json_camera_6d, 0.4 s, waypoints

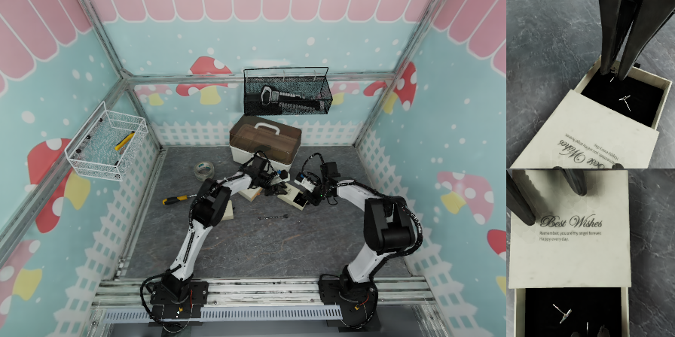R 239 128 966, -42 29 86, 58 -64 50, 6. L 148 101 991, 87 36 33, -9 79 -61, 26. Camera 887, 1 -62 -78
{"right": {"position": [0.239, 0.128, 0.966], "rotation": [-0.699, -0.708, -0.098, 0.581, -0.643, 0.499], "gripper": 0.006}, "left": {"position": [0.148, 0.101, 0.991], "rotation": [0.479, -0.505, -0.718, -0.091, 0.785, -0.612], "gripper": 0.026}}

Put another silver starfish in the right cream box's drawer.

{"right": {"position": [0.233, 0.137, 0.975], "rotation": [-0.692, -0.712, -0.119, 0.566, -0.638, 0.523], "gripper": 0.019}, "left": {"position": [0.143, 0.108, 0.998], "rotation": [0.508, -0.514, -0.692, -0.080, 0.771, -0.632], "gripper": 0.027}}
